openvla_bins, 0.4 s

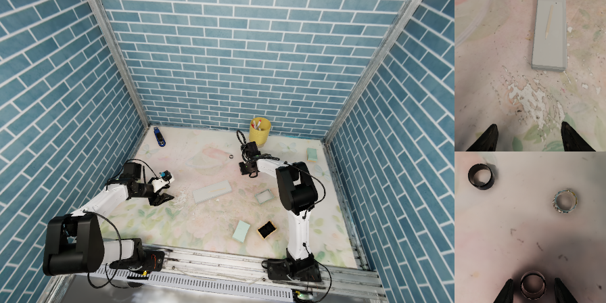R 100 92 1022, -15 20 97, 95 -23 20, 38. L -260 183 845, 62 22 76, 46 67 -57, 60. Camera 861, 2 -64 -77

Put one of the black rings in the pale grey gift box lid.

128 129 130 128 128 128 78 128 128 128 128 128 128 163
